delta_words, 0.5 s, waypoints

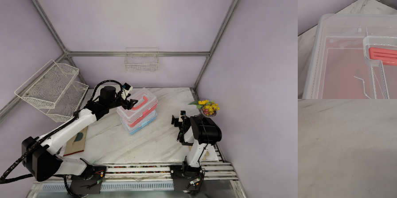R 256 769 438, -1 35 94, 100 0 1, 91. L -104 526 436, 65 45 62, 69 -1 -72, 72. Camera 801, 1 77 63, 100 -1 0

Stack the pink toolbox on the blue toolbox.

R left 2 up 1 tipaway 0 open 1 L down 16 away 3 ccw 1 tipleft 1 open 20
